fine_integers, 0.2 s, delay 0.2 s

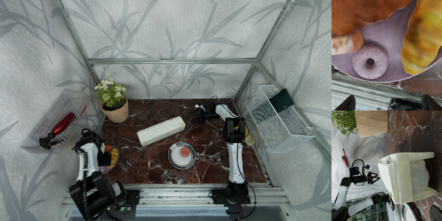R 472 -133 105, -4 98 -20, -1 -20 -98, 92. L 148 423 98, -7 14 -99, 18 -97 -15, 75. Camera -108 53 898, 63 0 -77, -1 -100 0
47192,-13325,10453,-17689,-196,358,9224,14803,42330,9752,-29852,-2738,885,7468

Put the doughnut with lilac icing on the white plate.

47192,-13324,10442,-17692,-198,368,9357,14674,45552,10101,-29397,-3340,569,7452
